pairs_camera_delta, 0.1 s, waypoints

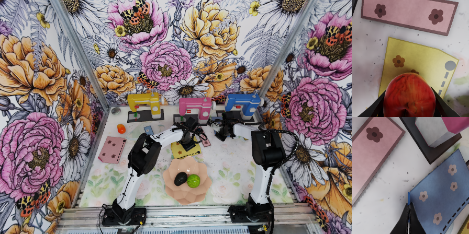R 279 112 1067, -16 24 96, 59 -76 29, 3. L 71 169 1001, 19 43 88, 52 72 -46, 64. Camera 912, 0 -65 -76

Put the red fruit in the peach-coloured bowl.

R: position x=-13 y=-17 z=+16 rotation rx=+0.6 ry=-1.4 rz=+0.8 grip=-3 | L: position x=+0 y=+0 z=+0 rotation rx=-0.1 ry=-0.2 rz=+0.7 grip=-5
